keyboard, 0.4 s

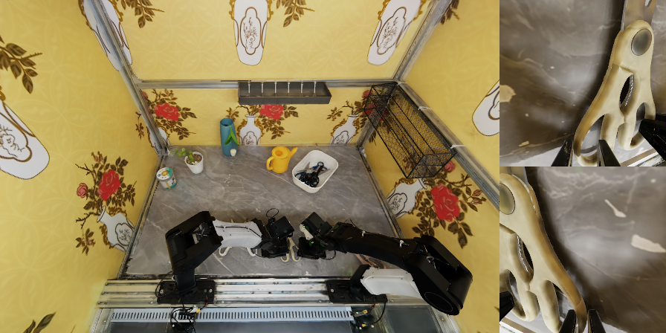R 197 871 257, -36 93 0, 93 36 -1, 8. L 116 866 261, 40 92 -1, 92 -40 2, 19. Camera 888, -1 77 63, 100 1 0

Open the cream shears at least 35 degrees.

R> x8 L> x1
